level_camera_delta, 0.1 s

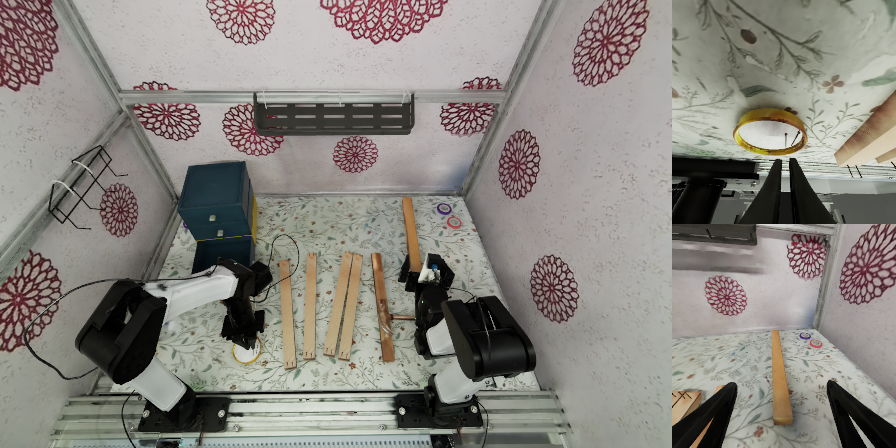R 254 729 464, 16 7 98, 99 -1 -16, 93. L -228 826 263, 5 94 -34, 99 1 15, 7. Camera 872, 0 77 64, 100 0 0

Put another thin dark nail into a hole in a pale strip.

R500500500500500500501 L500512500500500500499
